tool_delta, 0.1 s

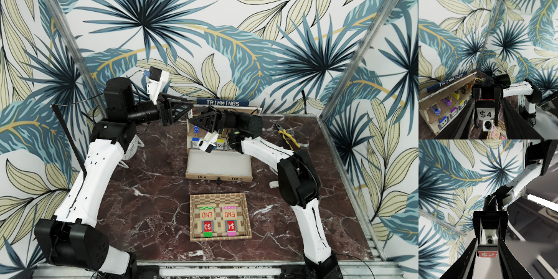R -43 507 484, -90 -33 -28, 40 -40 -83, 31. L -58 457 494, 91 10 41, 42 -38 -82, 44. Camera 879, 2 78 62, 100 -2 0

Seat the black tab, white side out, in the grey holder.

R500500500500500500497 L496495506500500498501
